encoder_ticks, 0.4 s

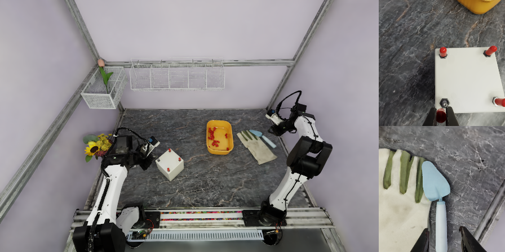R joints -25 116 100 -54 -21 -56, 450 -452 120, 44 18 -88, 54 -84 9, 35. L joints 6 59 49 -49 33 43, 255 234 168, 47 -50 -73, -73 -68 0, 9. Camera -124 60 877, 63 -1 -78, -2 -100 0
1762,3367,3189,1429,1810,1412,35,2111,2719,2605,1496,2423,2533,9

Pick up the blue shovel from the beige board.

1759,3390,3150,1474,1812,1422,36,2111,2719,2605,1494,2423,2533,4
